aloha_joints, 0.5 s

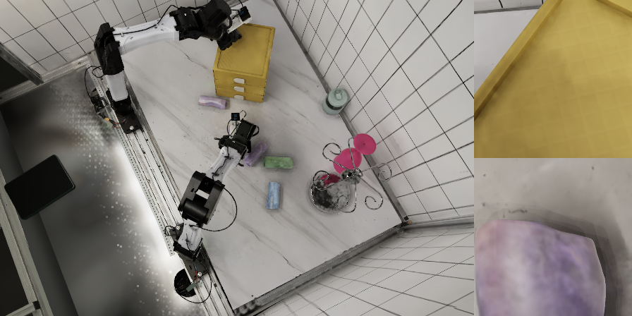R joints 35 117 74 -26 -11 -28, 337 -15 14, 16 37 -92, 92 -40 0, 52. L joints -5 101 93 -39 -1 0, 487 265 236, 69 -5 -73, -8 -100 0, 0. Camera 163 -364 1391, 10 20 -97, 89 -45 0
[-0.090, 1.755, 1.617, -0.674, -0.010, 0.001, 0.00, 0.614, 2.038, 1.285, -0.461, -0.200, -0.484, 0.56]

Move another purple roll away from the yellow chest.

[-0.093, 1.765, 1.616, -0.699, -0.010, -0.003, 0.00, 0.631, 2.007, 1.331, -0.525, -0.201, -0.471, 0.16]
